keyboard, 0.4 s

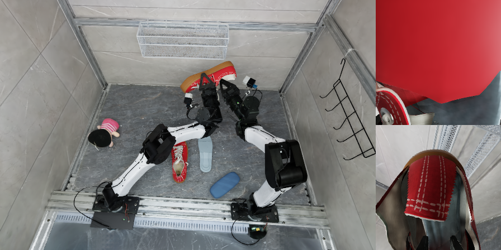R 148 610 631, -49 -22 85, 23 90 37, 23. L 75 617 657, -23 -37 90, -20 -89 -42, 86. Camera 938, 0 83 56, 100 0 0

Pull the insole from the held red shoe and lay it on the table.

R> a2 r3 w10 L> r1 x41
